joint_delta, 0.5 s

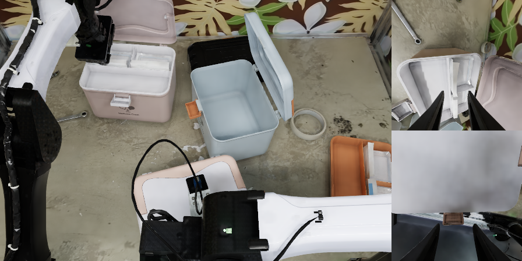R joints 85 92 80 -76 14 72, 60 -17 162, 23 1 -97, 23 -97 4, 59. L joints -11 131 134 -71 -1 -94, 515 210 174, 35 -4 -93, 93 -12 36, 42. Camera -98 16 789, 54 -2 -84, -3 -100 0

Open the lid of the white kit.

R501499503511497500501 L500500500500500500499
